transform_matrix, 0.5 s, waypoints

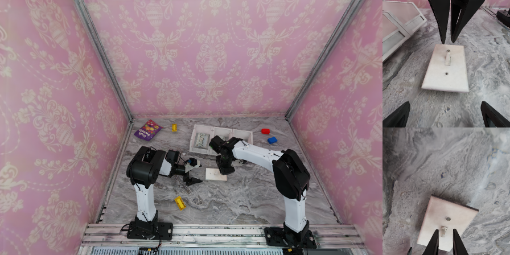R 285 -35 61, 3 4 -100, -95 -31 -4, 16. L 282 86 32, 5 -93 -37, -100 -6 2, 87. Camera -134 88 897, 65 5 -76, 5 -100 -3
right matrix: 0.311 -0.950 0.034 0.285 -0.950 -0.310 0.035 -0.035 -0.023 -0.044 -0.999 0.061; gripper: 0.016
left matrix: 0.044 -0.998 0.052 0.282 -0.363 -0.065 -0.930 0.086 0.931 0.022 -0.365 0.032; gripper: 0.087

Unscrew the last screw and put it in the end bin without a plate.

right matrix: 0.311 -0.950 0.017 0.283 -0.950 -0.310 0.025 -0.035 -0.019 -0.024 -1.000 0.052
left matrix: 0.024 -0.999 -0.024 0.285 -0.367 0.014 -0.930 0.053 0.930 0.031 -0.366 0.024; gripper: 0.088
